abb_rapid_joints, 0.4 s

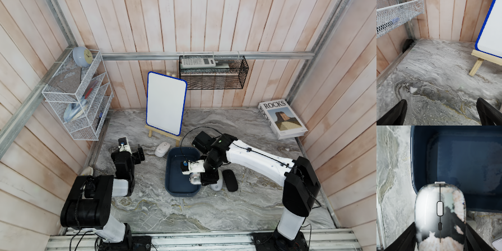R joints 47 104 85 -63 -11 -43, 230 -11 121, -6 25 -97, 100 1 -6, 56. L joints 0 92 22 51 -12 -4, 396 337 101, 93 19 -32, 20 -98 -1, 90. Camera -104 60 881, 63 -2 -77, -3 -100 0
T_ROB_R: MoveAbsJ [47.1,104.1,85.3,-62.5,-11.2,-43.0], vmax, fine, tool0;
T_ROB_R: g_MoveTo 55.6;
T_ROB_L: MoveAbsJ [-0.1,91.5,22.2,50.7,-11.9,-3.7], vmax, fine, tool0;
T_ROB_L: g_MoveTo 89.6;

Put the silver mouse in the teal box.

T_ROB_R: MoveAbsJ [54.3,120.3,106.0,-66.7,-10.1,-32.4], vmax, fine, tool0;
T_ROB_R: g_MoveTo 41.2;
